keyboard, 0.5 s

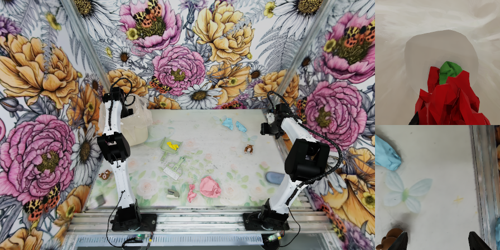R 470 749 570, 11 91 40, 99 -7 -12, 63. L -365 720 634, -7 96 26, 98 1 22, 44. Camera 880, 0 77 64, 100 1 0

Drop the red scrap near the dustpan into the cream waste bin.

L> d3 f39 s13 k7 l2 x44
